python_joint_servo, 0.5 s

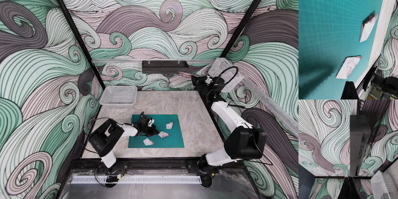R joints -3 93 76 17 -24 91, 510 -259 389, 93 37 2, 2 1 -100, 1. L joints -39 102 40 11 36 -56, 226 -13 42, 2 -78 -62, 4 -62 78, 0. Camera -58 59 800, 65 0 -76, 0 -100 0
right.servo_j([-0.046, 1.618, 1.326, 0.299, -0.427, 1.584])
right.gripper.move(0.001)
left.servo_j([-0.682, 1.774, 0.698, 0.196, 0.631, -0.983])
left.gripper.move(0.000)

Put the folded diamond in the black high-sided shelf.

right.servo_j([-0.042, 1.670, 1.494, 0.139, -0.321, 1.574])
right.gripper.move(0.000)
left.servo_j([-0.693, 1.780, 0.706, 0.182, 0.625, -0.970])
